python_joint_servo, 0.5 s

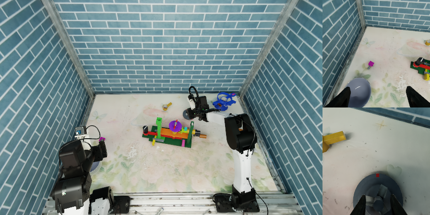R joints 15 127 85 -3 -4 -6, 547 -146 47, 65 25 -72, 37 -93 1, 35. L joints 13 28 54 -57 2 1, 185 343 292, 84 16 -52, 19 -98 0, 83. Camera -126 62 903, 64 -1 -77, -1 -100 1
right.servo_j([0.259, 2.219, 1.477, -0.057, -0.070, -0.101])
right.gripper.move(0.035)
left.servo_j([0.225, 0.492, 0.941, -0.995, 0.027, 0.017])
left.gripper.move(0.083)

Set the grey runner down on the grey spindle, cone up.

right.servo_j([0.259, 2.197, 1.488, -0.092, -0.069, -0.098])
right.gripper.move(0.000)
left.gripper.move(0.082)
